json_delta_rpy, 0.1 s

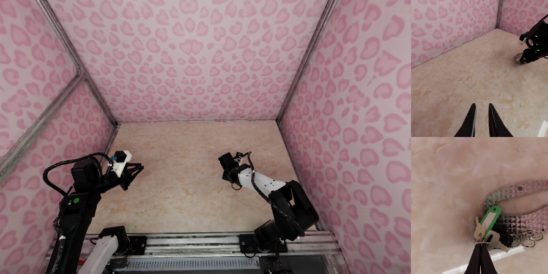R 306 -209 49, 47 -13 -87, -33 -94 -3, 1. L 237 207 269, 66 -66 -35, -71 -71 1, 16. Camera -118 -65 885, 64 0 -77, -1 -100 -1

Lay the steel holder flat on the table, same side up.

{"right": {"rotation": {"roll": -0.3, "pitch": 0.0, "yaw": 0.0}, "grip": 0.00}, "left": {"grip": 0.18}}
